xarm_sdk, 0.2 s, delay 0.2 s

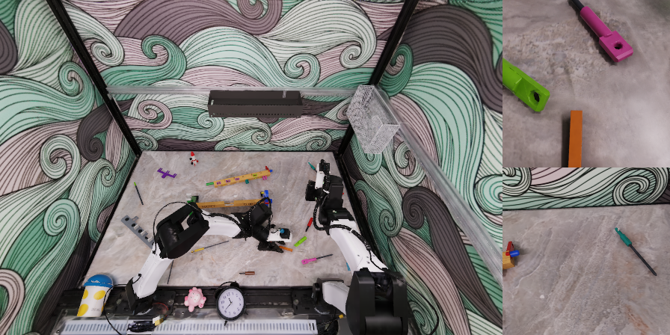R 381 -310 204, 89 0 -45, -2 -100 -3, 30. L 193 -184 20, -25 -76 -60, -95 30 1, 32. Camera -134 -53 896, 65 -1 -76, 0 -100 1
right.set_servo_cartesian([380.8, -309.9, 204.4, -176.3, -63.3, -4.2])
right.set_gripper_position(267)
left.set_servo_cartesian([193.4, -183.9, 19.5, 178.8, -53.2, -106.6])
left.set_gripper_position(288)

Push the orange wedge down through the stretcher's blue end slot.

right.set_gripper_position(277)
left.set_servo_cartesian([195.8, -192.8, 16.2, 179.9, -53.7, -107.4])
left.set_gripper_position(280)
